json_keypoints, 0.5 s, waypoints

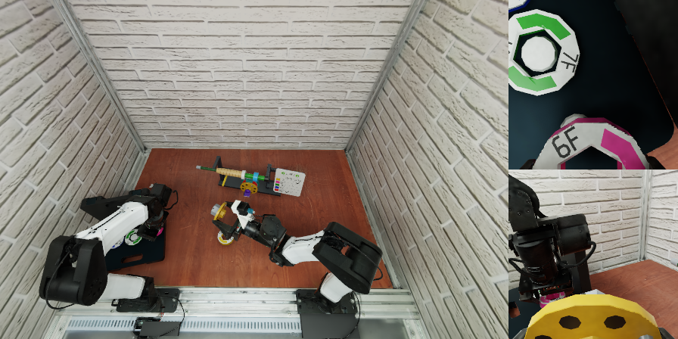R 227 52 223, 43 90 10, 90 -43 -6, 76. L 239 342 77, 13 39 -91, 97 -23 4, 66. Camera -112 -58 881, 63 0 -78, 1 -100 0
{"right": {"points": [175.4, -55.8, 211.4, 184.3, 72.2, 226.0, 270.5, 31.1, 220.5]}, "left": {"points": [223.6, 296.1, 186.9, 280.9, 332.7, 79.1, 197.3, 352.2, 75.5]}}

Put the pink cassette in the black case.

{"right": {"points": [175.4, -55.8, 211.4, 187.5, 70.7, 225.9, 267.3, 32.6, 220.8]}, "left": {"points": [222.2, 303.5, 167.0, 273.8, 350.4, 61.6, 196.5, 366.9, 60.7]}}
